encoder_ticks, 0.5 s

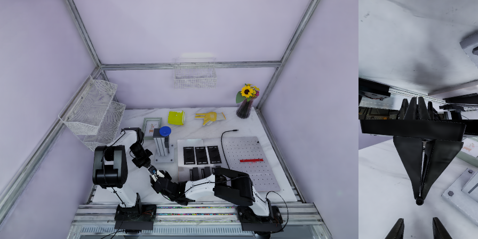R joints 81 126 71 26 31 12, 175 228 69, 63 65 -43, 73 -68 6, 33. L joints 3 98 62 -75 17 -39, 210 262 76, -33 -30 -89, 70 -71 -1, 3. Camera -117 64 879, 65 3 -76, 2 -100 -3
2967,3477,2852,2342,2405,2188,33,2078,3160,2757,1196,2238,1600,3

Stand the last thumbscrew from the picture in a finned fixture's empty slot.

2968,3470,2865,2371,2427,2195,34,2078,3160,2757,1196,2238,1600,0
